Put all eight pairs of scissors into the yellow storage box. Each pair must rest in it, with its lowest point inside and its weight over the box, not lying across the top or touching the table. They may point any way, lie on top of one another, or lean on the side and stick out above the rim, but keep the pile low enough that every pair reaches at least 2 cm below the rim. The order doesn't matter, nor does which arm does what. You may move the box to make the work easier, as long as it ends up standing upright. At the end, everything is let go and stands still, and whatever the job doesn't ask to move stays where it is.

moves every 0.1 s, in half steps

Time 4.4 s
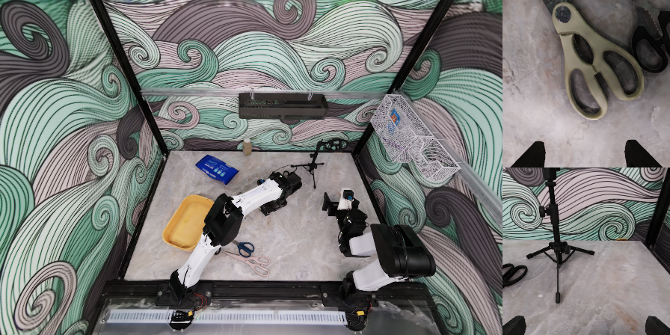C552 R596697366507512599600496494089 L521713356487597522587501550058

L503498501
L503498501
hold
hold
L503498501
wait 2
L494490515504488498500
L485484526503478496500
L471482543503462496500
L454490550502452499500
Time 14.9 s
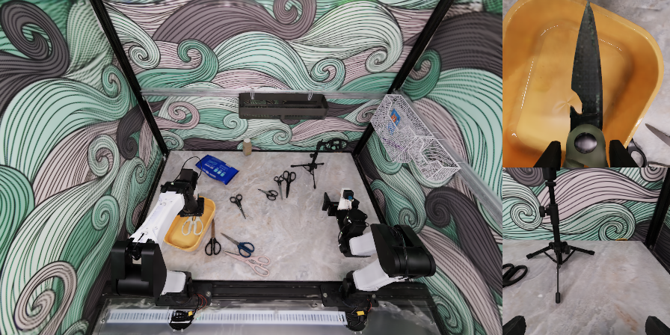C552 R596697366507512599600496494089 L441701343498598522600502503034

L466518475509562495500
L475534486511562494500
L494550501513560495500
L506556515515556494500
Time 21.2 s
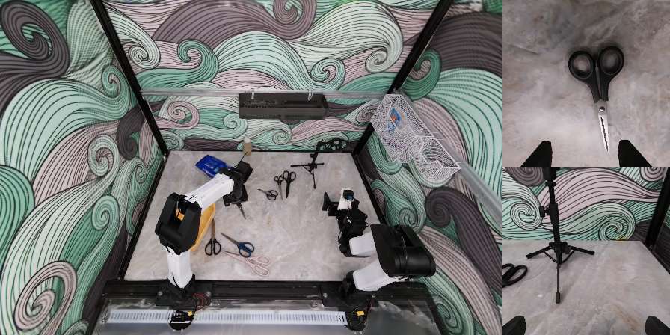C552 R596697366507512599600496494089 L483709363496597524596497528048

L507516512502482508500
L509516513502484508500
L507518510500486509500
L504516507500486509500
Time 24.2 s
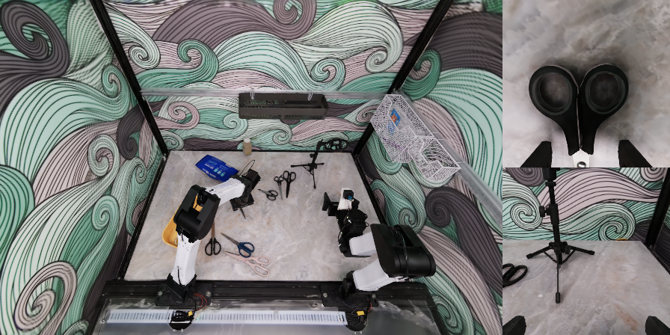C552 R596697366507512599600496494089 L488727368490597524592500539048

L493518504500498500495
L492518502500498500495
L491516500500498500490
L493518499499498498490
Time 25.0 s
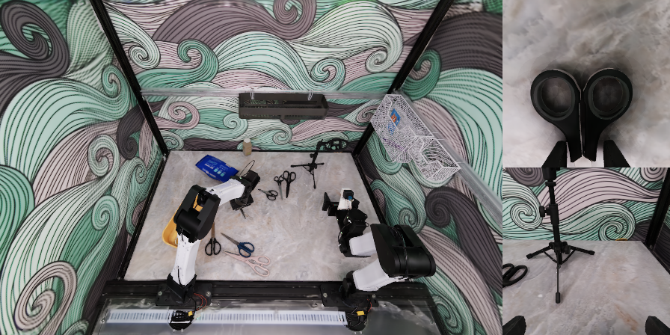C552 R596698366507512599600496494089 L487727368489596526592500540024

L494518494495500498490
L496518493494500497490
L496518493494500497490
L496518493494500497495
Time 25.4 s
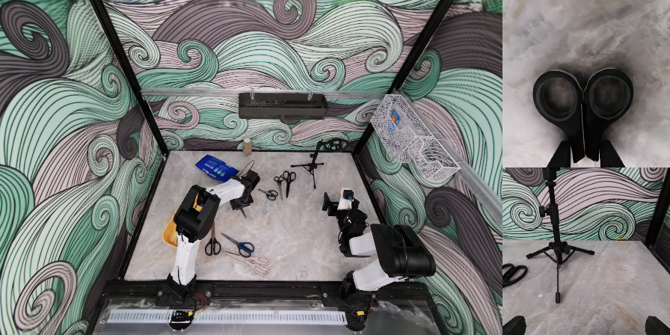C552 R596698366507512599600496494089 L487727369489596526592500540020

L496518493494500497495
L493500490493500499495
L492482489489500501505
L489452488489500501500
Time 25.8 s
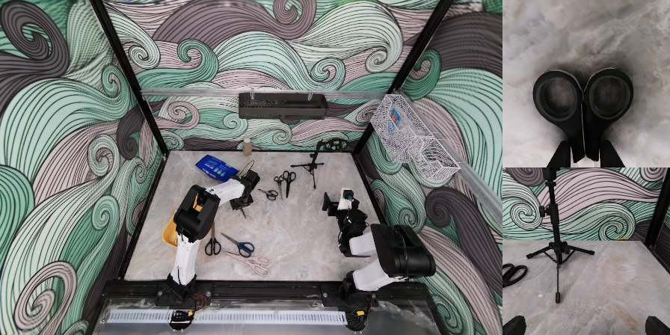C552 R596698366507512599600496494089 L487727368489596524592501540020

L488424486491500500500
L488396495499500498500
L488374504508500493500
L491388509510500493500
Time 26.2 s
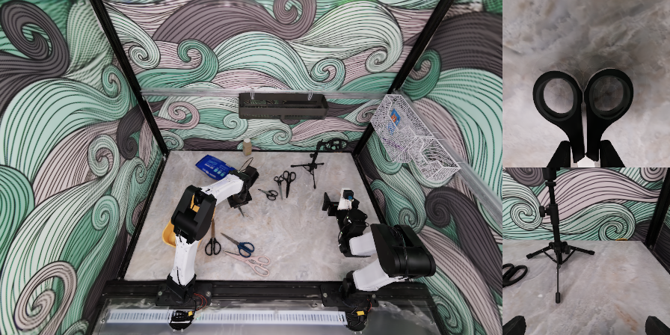C552 R596698366507512599600496494089 L485719366487597520591503541020

L496414509511502494500
L498446505507502496500
L501462502505504497500
L503462505507504496500
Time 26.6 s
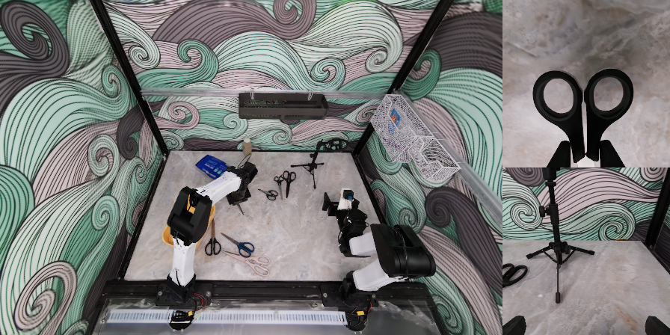C552 R596698366507512599600496494089 L484715366488597520591503542020

L504462507507504496500
L504462507507502496500
L505468509507502496500
L504478507505502497500
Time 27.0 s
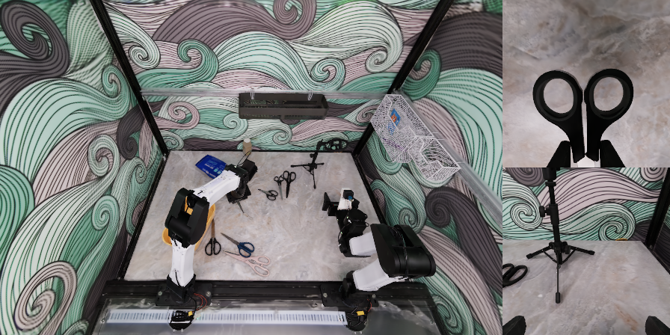C552 R596698366507512599600496494089 L485710367490597523591500541020

L502494504
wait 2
L501504502
L501504502
hold
L501504502
L500504500
L500504500
L500504500
L500504500
L486496496500504500500
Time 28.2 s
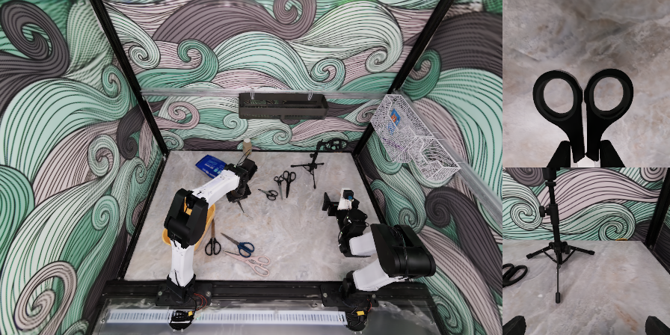C552 R596698366507512599600496494089 L485709367490597524592500540020

L471488493500508500500
L449476486500516500500
L434464479502522499500
L429454477502528499500
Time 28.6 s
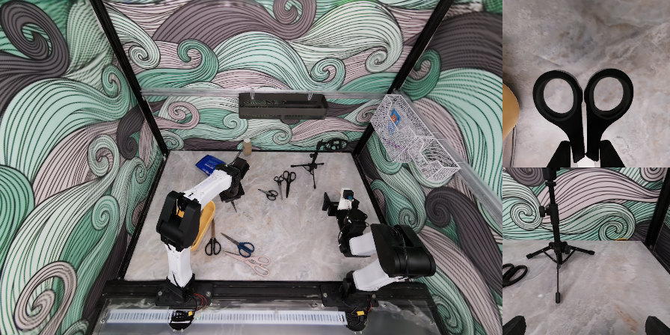C552 R596698366507512599600496494089 L476706366491597523594500535020

L430456476502530499500
L431464474500532500500
L430474467498534501500
L430478467498536501500
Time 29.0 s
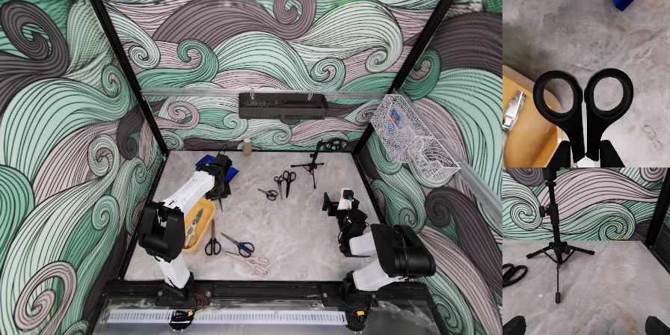C552 R596698366507512599600496494089 L466700364494596526597499525020

L430480467498536501500
L430482467498536501500
L430488467498536501500
L429494466498538501500
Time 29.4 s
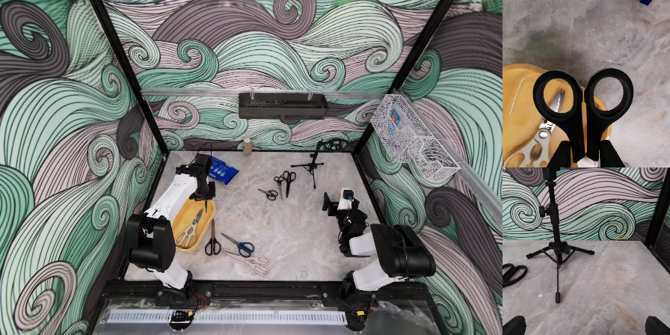C552 R596698366507512599600496494089 L451696360497596526599500511020

L429498466498538501500
L435510467498538501500
L438518470500540500500
L453540476499540498500
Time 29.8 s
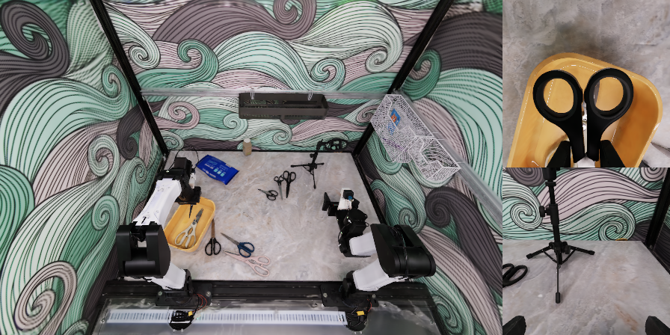C552 R596698366507512599600496494089 L437698355500597524600501497020

L465556485502540499500
L486570496505538497500
L499578503507538496500
L506554511507528496500
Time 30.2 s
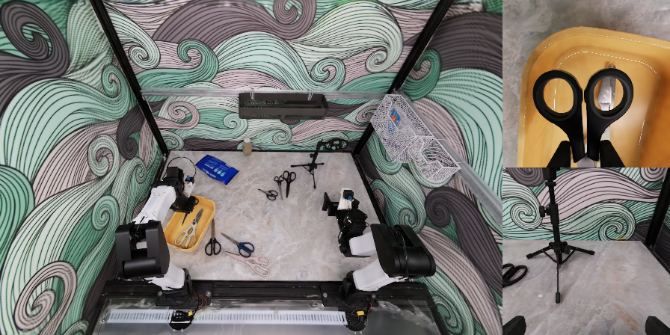C552 R596698366507512599600496494089 L433708351504598522598500482020

L507552517508518498500
L507552517508510498500
L507560510505506497500
L508548507503504496500
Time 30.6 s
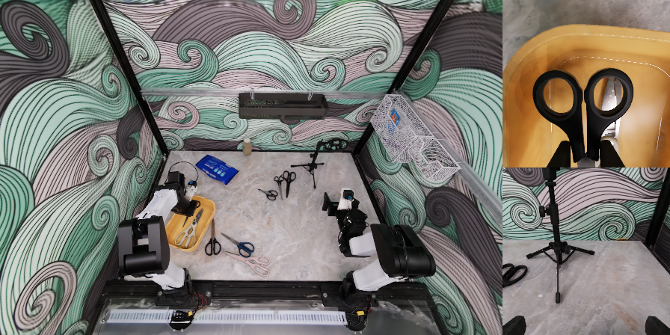C552 R596698366507512599600496494089 L433714352504597523597501477020

L507538510504504495500
L507532510504502495500
L508536502
L508538498
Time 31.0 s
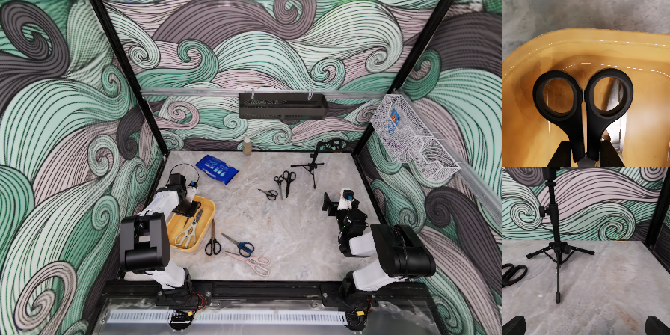C552 R596698366507512599600496494089 L433718354504597524597501476020

L508532498
L509530500
L507530501
L508532498
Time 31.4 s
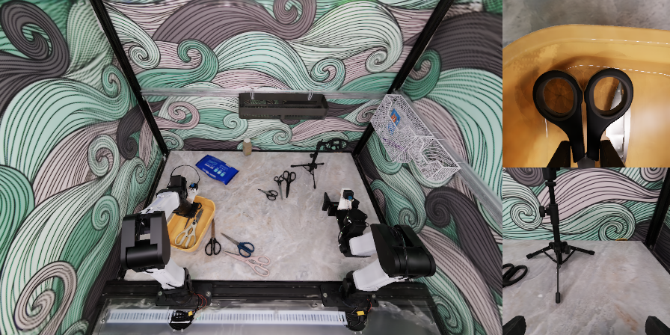C552 R596698366507512599600496494089 L433720354504597525597502476020

L509528495
L509522495500502496515
L508518498500502496515
L507516496500502496510
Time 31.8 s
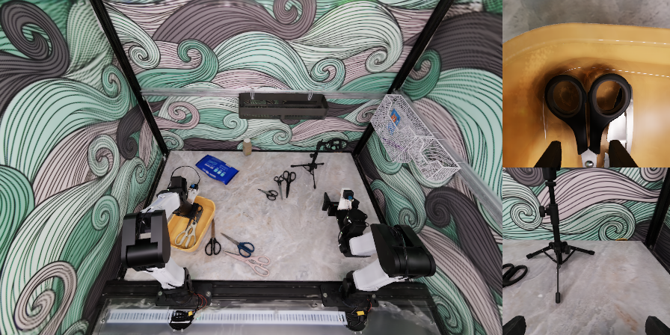C552 R596698366507512599600496494089 L433722354504597526597502476034

L508518493
L510518493
L508514493
L505508497
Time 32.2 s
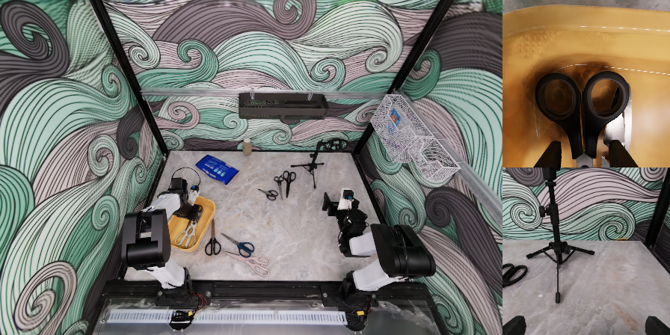C552 R596698366507512599600496494089 L434724353506597525597500476034

hold
hold
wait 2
L499484498
L499468498
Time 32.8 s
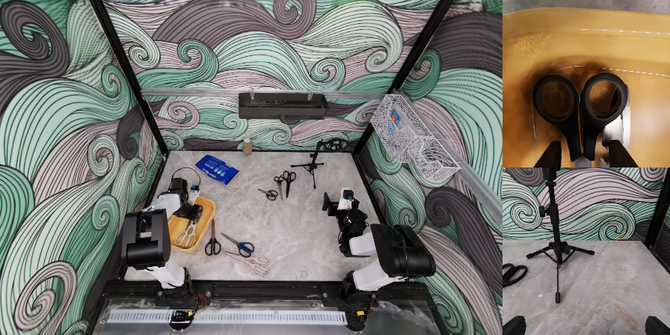C552 R596698366507512599600496494089 L434724353507597524597499476034

L499432498
L500396504503498501500
L502368504505492502500
L507362492503488501500
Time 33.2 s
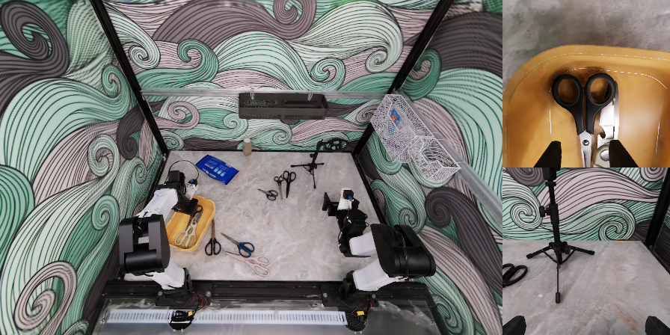C552 R596698366507512599600496494089 L434711355506596526597500476034

L519392467497484499500
L530418450493484499500
L544452433494482501496
L546466430495480503500
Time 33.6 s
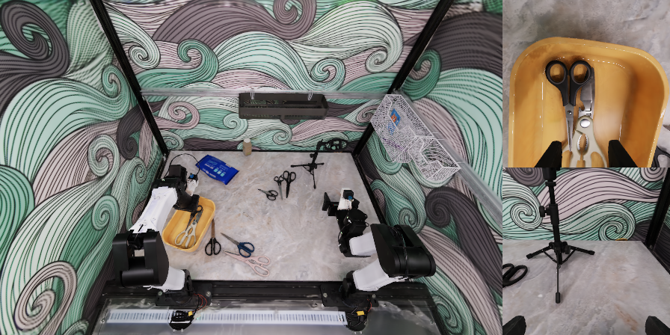C552 R596698366507512599600496494089 L438701351507596526598499480033

L548482429497478504495
L547496427496476502500
L543506429496476502500
L542508434499474503500
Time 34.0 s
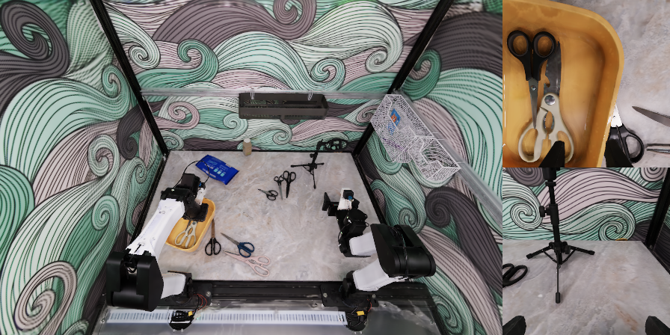C552 R596698366507512599600496494089 L449700340506597525599498484029

L541510437502474504500
L540512440502474504500
L538516443502472504495
L536520449504470503495
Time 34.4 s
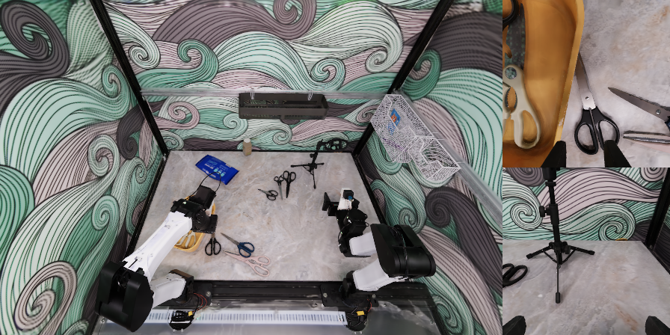C552 R596698366507512599600496494089 L458704330505597523599498489027

L532524451505470504495
L533526455506470503500
L517512477508474502500
L513514486510474501500
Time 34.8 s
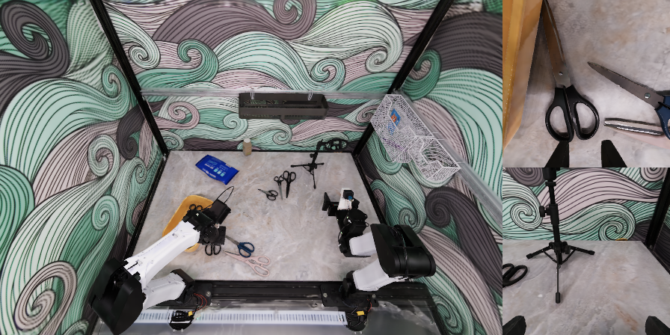C552 R596698366507512599600496494089 L466710320502598521600499496022

L511516492512474501500
L515522485510480501500
L508512493510482501500
L501510502510482501500
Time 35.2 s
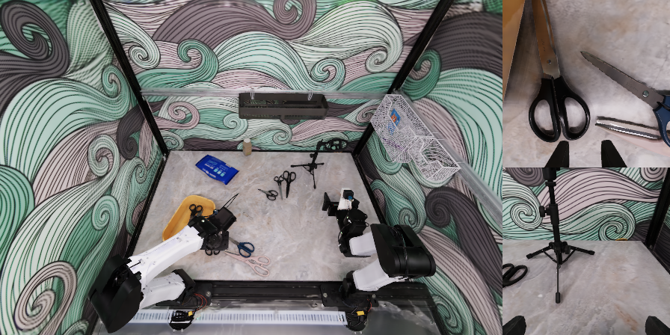C552 R596698366507512599600496494089 L468714317501598521600499501022

L498512505510484501500
L497518504508486502500
L497516504506488503500
L498512505507490505500
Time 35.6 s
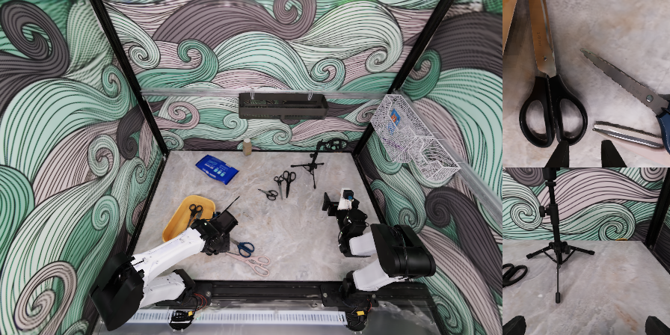C552 R596698366507512599600496494089 L469717316501597522600498506022

L497510506507492505500
L496512505507492505500
L494510506506492503500
L494504506506492503500
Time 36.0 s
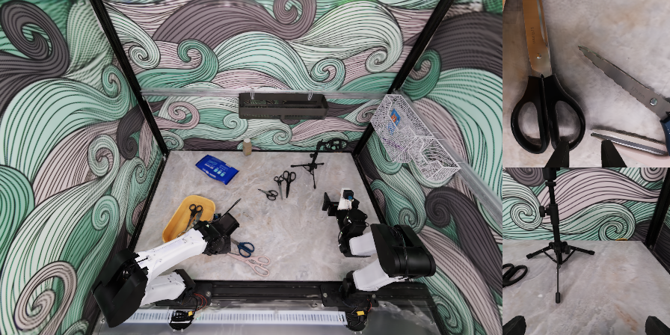C552 R596698366507512599600496494089 L470720315500597522600498507022

L495498507506494503500
L495496507507494505500
L492496507507494505500
L491496505506494506500
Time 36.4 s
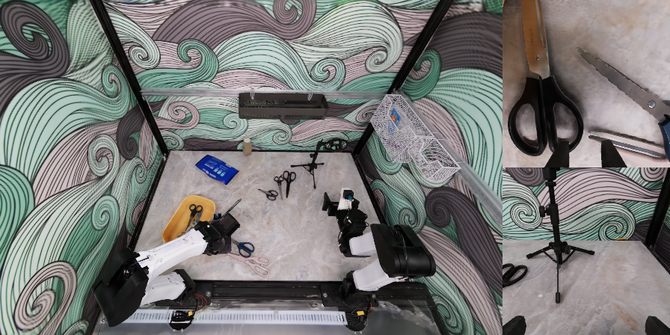C552 R596698366507512599600496494089 L470720316500597523600498508022

L491496505505496504500
L493496504
L496498500
hold
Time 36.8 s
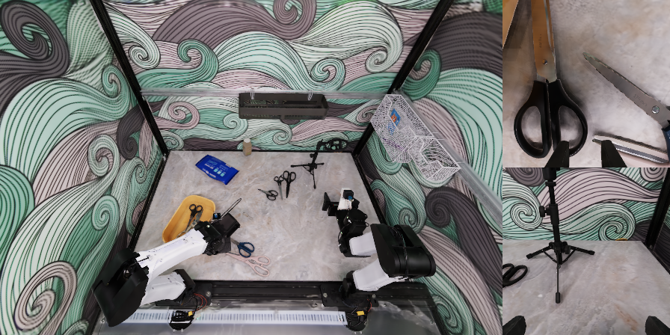C552 R596698366507512599600496494089 L469720317498597526600500510022

hold
hold
L503502501502498499500
L505508502501496497500
L506518503
